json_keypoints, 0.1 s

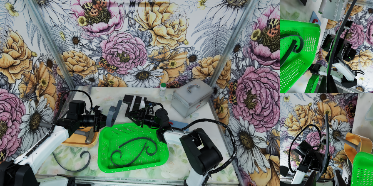R 329 14 222, 25 97 4, 10 2 -99, 28. L 283 104 232, 21 -93 -31, 31 -24 92, 4. Camera -117 -58 877, 68 2 -73, 2 -100 -1
{"right": {"points": [298.5, -101.8, 216.4, 326.7, 13.6, 245.5, 331.4, 14.5, 197.9]}, "left": {"points": [257.8, 215.3, 269.6, 286.5, 101.1, 243.4, 279.0, 106.9, 221.2]}}

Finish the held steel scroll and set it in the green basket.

{"right": {"points": [293.6, -97.8, 204.7, 316.9, 13.5, 250.2, 318.8, 22.0, 202.3]}, "left": {"points": [256.5, 214.7, 275.5, 281.6, 99.2, 252.6, 276.4, 103.5, 233.8]}}
